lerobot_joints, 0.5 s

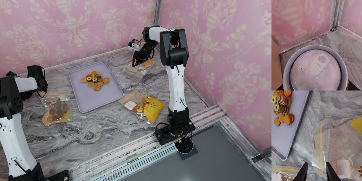R joints -9 124 102 -61 -31 -30, 448 -286 97, 17 50 -85, 43 -82 -39, 34. L joints -6 135 92 -8 -59 -41, 535 393 66, 41 82 -39, 88 -47 -9, 65. Camera -200 -9 712, 58 -25 -78, -40 -92 -1
{"right_j1.pos": -9.3, "right_j2.pos": 123.6, "right_j3.pos": 101.6, "right_j4.pos": -61.4, "right_j5.pos": -31.2, "right_j6.pos": -30.5, "right_grip.pos": 36, "left_j1.pos": -5.9, "left_j2.pos": 134.8, "left_j3.pos": 91.9, "left_j4.pos": -7.7, "left_j5.pos": -59.4, "left_j6.pos": -41.4, "left_grip.pos": 69}

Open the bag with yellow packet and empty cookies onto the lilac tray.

{"right_j1.pos": -4.0, "right_j2.pos": 103.0, "right_j3.pos": 81.7, "right_j4.pos": -50.1, "right_j5.pos": -20.3, "right_j6.pos": -6.1, "right_grip.pos": 53, "left_j1.pos": -12.2, "left_j2.pos": 104.9, "left_j3.pos": 73.6, "left_j4.pos": 0.4, "left_j5.pos": -47.0, "left_j6.pos": -22.6, "left_grip.pos": 53}
